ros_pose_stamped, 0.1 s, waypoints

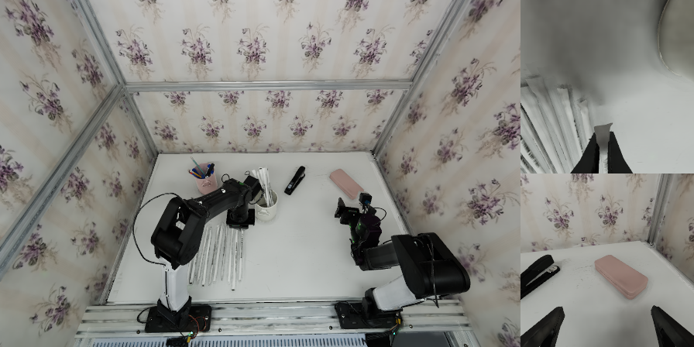R 364 -314 118, 98 -13 -17, -14 -99 -4, 84. L 299 114 45, -2 -1 -100, -3 -100 1, 7. Camera -126 51 877, 65 -1 -76, -2 -100 0
right_pose: {position: {x: 0.3642, y: -0.3140, z: 0.1178}, orientation: {x: 0.762, y: -0.068, z: 0.643, w: 0.030}}
right_gripper: {position: 0.0838}
left_pose: {position: {x: 0.2990, y: 0.1136, z: 0.0451}, orientation: {x: 1.000, y: -0.014, z: -0.012, w: 0.007}}
left_gripper: {position: 0.0065}

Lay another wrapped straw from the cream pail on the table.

right_pose: {position: {x: 0.3643, y: -0.3139, z: 0.1179}, orientation: {x: 0.762, y: -0.068, z: 0.643, w: 0.029}}
left_pose: {position: {x: 0.3023, y: 0.1184, z: 0.0213}, orientation: {x: 1.000, y: -0.005, z: -0.022, w: -0.002}}
left_gripper: {position: 0.0168}
